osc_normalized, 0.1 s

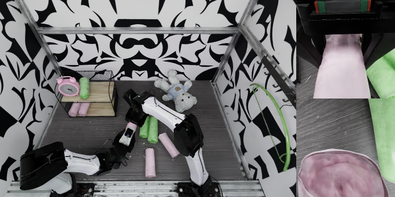R 316 20 113, 7 23 -97, -34 -91 -24, 44. L 260 41 111, 93 -28 -24, -34 -90 -27, 44. Camera -127 -44 899, 62 -2 -79, -1 -100 2

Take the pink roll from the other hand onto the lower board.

[0.005, -0.002, -0.002, 0.002, 0.009, -0.008, -0.76, -0.001, -0.002, -0.001, -0.001, -0.002, -0.005, 1.00]
